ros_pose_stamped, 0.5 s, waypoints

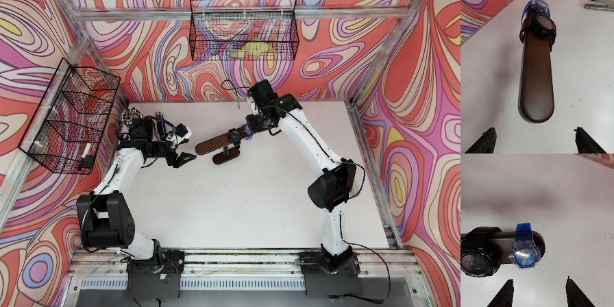R 450 -59 210, 41 18 -89, 37 -93 -2, 48. L 369 192 176, 35 -75 -57, -90 -43 1, 74. Camera -83 19 938, 49 2 -87, 0 -100 -2
right_pose: {position: {x: 0.4501, y: -0.0586, z: 0.2095}, orientation: {x: -0.955, y: -0.183, z: -0.226, w: 0.053}}
right_gripper: {position: 0.0477}
left_pose: {position: {x: 0.3694, y: 0.1917, z: 0.1759}, orientation: {x: 0.750, y: -0.472, z: 0.389, w: 0.252}}
left_gripper: {position: 0.0741}

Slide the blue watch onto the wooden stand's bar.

finished: true
